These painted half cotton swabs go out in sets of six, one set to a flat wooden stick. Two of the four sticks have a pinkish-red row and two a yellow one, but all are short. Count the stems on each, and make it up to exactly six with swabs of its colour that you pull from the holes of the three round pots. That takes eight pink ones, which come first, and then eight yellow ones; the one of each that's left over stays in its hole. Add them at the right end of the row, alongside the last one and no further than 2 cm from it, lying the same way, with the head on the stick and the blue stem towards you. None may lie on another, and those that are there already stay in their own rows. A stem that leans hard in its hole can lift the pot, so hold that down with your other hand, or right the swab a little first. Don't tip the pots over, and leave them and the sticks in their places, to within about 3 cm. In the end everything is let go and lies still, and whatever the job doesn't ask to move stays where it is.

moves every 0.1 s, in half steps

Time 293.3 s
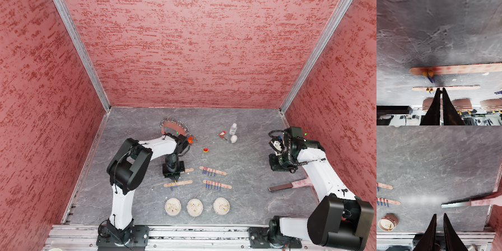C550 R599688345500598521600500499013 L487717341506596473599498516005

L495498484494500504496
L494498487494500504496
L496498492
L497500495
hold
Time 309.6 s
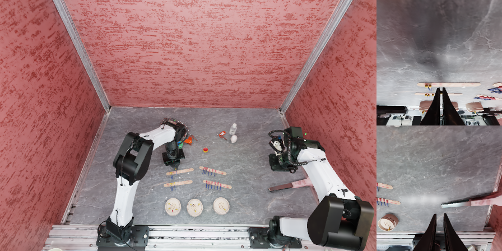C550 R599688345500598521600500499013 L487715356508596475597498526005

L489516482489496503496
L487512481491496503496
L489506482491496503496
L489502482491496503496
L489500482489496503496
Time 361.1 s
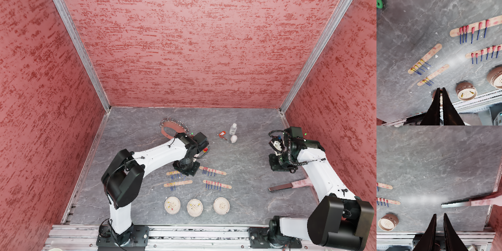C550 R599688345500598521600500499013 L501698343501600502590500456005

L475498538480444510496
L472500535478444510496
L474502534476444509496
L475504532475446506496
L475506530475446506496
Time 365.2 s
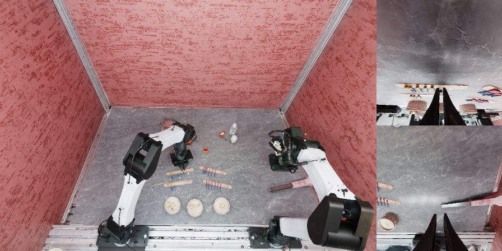C550 R599688345500598521600500499013 L496716356507596473596501527007

hold
hold
L503476505503500499500
L505452510508500496500
L506440496513512500500
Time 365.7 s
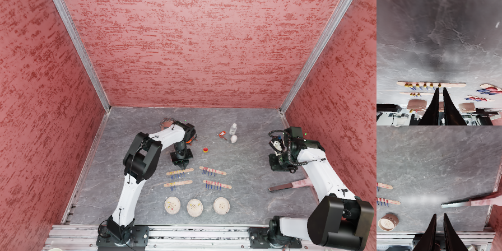C550 R599688345500598521600500499013 L496715357507596473596500527008

L503436478518524504500
L509428465526536504506
L519426460535544503506
L523436451537546502500
L522446452540546500500
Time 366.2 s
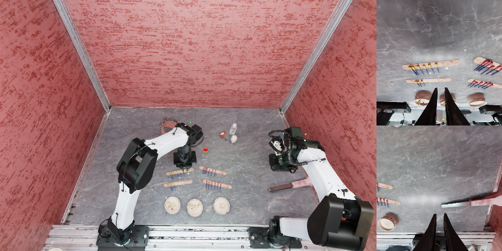C550 R599688345500598521600500499013 L499705349500599486600501506013

L521456454542546499500
L526458460544546495500
L530462461544546494500
L533462463546544490500
L534466461544544487500
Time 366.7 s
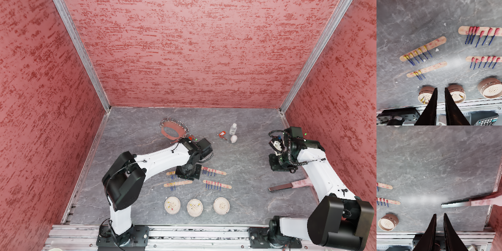C550 R599688345500598521600500499013 L503700336499600506597502478013

L536466461545544485500
L538466462544544481500
L542468463543542478500
L542470461542542476500
L546470463540542473500
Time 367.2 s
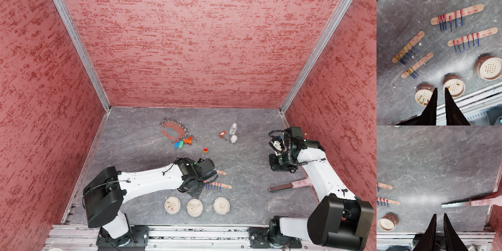C550 R599688345500598521600500499013 L507697325508597522589503454013

L549472461539542471500
L551472460538542468500
L550476462534536467500
L551480466530530468500
L545478485524520472500
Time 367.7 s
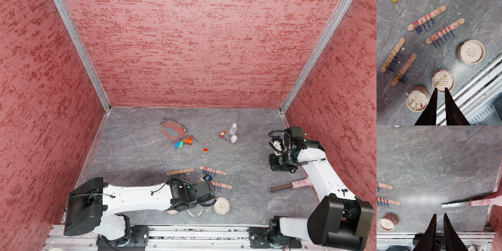C550 R599688345500598521600500499013 L511698312526591531573502432013

L535490501518510478500
L528498511514504484500
L522506509511502487500
L520508509510502489500
L518510508509502490500
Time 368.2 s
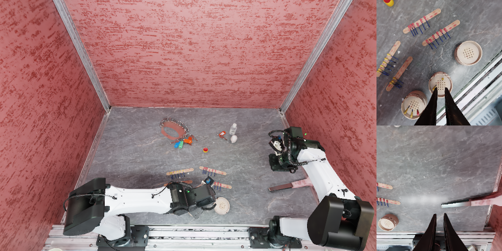C550 R599688345500598521600500499013 L513700312529590533572502431013

L518506508509502490500
L519504506510502489500
L519506506508502488500
L517508506508502488500
L517506506508502490500
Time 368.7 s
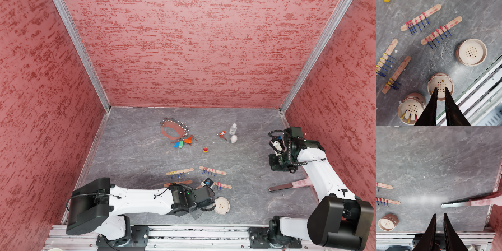C550 R599688345500598521600500499013 L513703312529590533572502431013

L519500506508502488500
L519494506508502488500
L517492506508502488500
L517492506508502490500
L515492505508502490500
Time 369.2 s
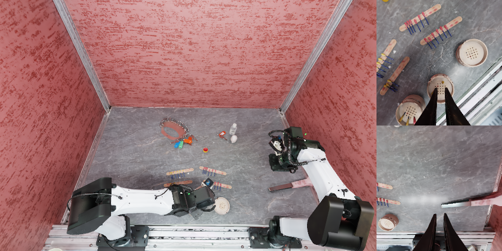C550 R599688345500598521600500499013 L514704313530589534572502431013

L515492505507502492500
L512492502507502492500
L510490501504502493500
L506492502
L504492501
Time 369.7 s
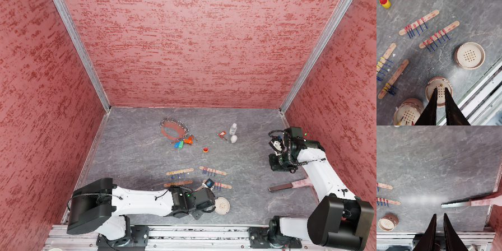C550 R599688345500598521600500499013 L515704313533587536571502430013

L502492501
L500494500
hold
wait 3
L498510499
L498518499
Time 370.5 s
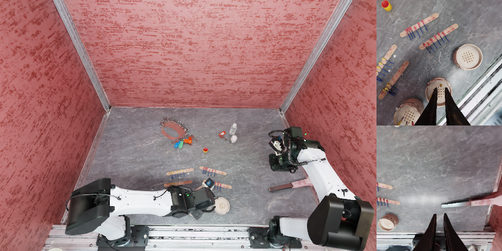C550 R599688345500598521600500499013 L515703313534587536571501430013

L500528500
L503532499
L504528499
L504528499
L503528499
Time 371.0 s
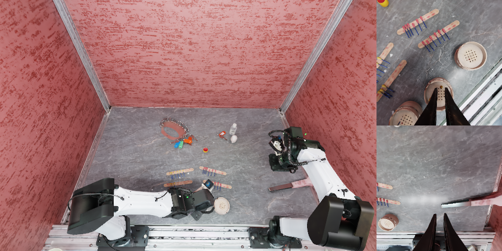C550 R599688345500598521600500499013 L515706313534587536571501430013

L503530499
L501526498
L503526499
L503526499
L501526498
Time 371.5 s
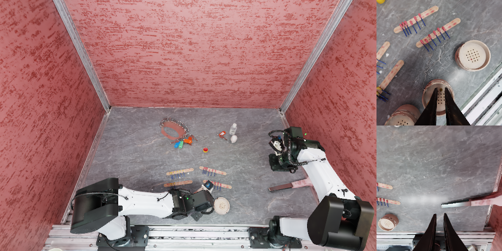C550 R599688345500598521600500499013 L515709313535586536571501430013

L499522497
L501516498
L501514498
L501514498
L498514499
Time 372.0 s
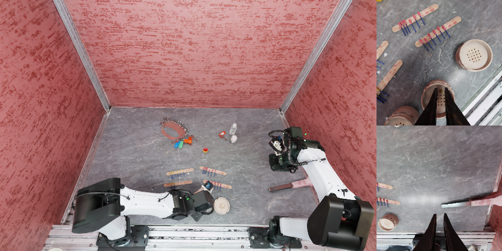C550 R599688345500598521600500499013 L516710313535586536571501430013

L498512499
L499508497
L500504500
hold
hold
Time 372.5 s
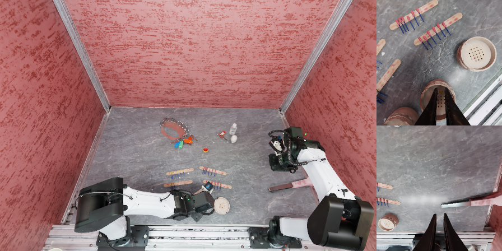C550 R599688345500598521600500499013 L515711313534587536571501430013

hold
hold
L500500500500500500487
L500500500500500500487
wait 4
L502490501509498486496
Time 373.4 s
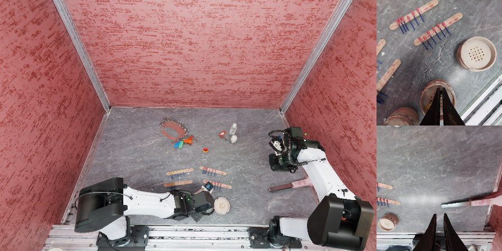C550 R599688345500598521600500499013 L516711313534587536571501430005

L506478502519496475496
L504476499525498468496
L506474502528498467496
L511468506521498473496
L512462508516498482496
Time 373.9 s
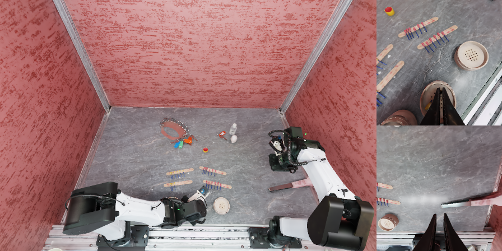C550 R599688345500598521600500499013 L515710312545576547571501430005

L517454512510498489496
L521446513506498487496
L523442514504500489496
L522440516503500491496
L522432516498496493496
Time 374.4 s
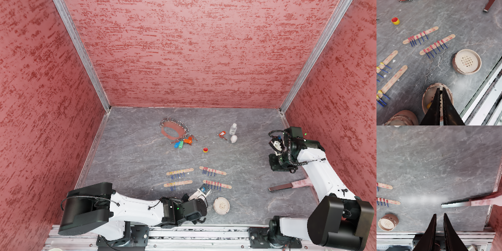C550 R599688345500598521600500499013 L516705313548573549572500430005

L518426516495492496496
L504434520485484508496
L489446522475476517496
L466466527467468523496
L449488525461464529496
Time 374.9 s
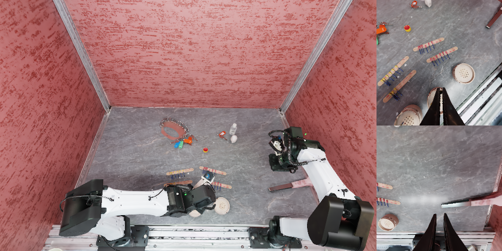C550 R599688345500598521600500499013 L518694320538579548580497440005

L436506523458464532496
L434508520455462529496
L437506519454462525496
L439502518453462520496
L441504514452464518496
